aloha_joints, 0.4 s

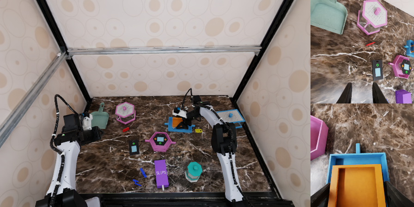R joints 11 148 129 -57 -42 -69, 513 -95 37, 5 69 -72, 100 -9 -2, 81. L joints 19 72 63 -48 23 -3, 320 343 198, 60 -21 -77, 14 -92 36, 29. Camera -109 38 907, 67 2 -74, 2 -100 -1
[0.334, 1.260, 1.102, -0.833, 0.407, -0.058, 0.31, 0.185, 2.578, 2.246, -0.996, -0.734, -1.204, 0.86]

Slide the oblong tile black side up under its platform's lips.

[0.322, 1.251, 1.088, -0.821, 0.397, -0.067, 0.35, 0.185, 2.578, 2.246, -0.996, -0.740, -1.204, 0.86]
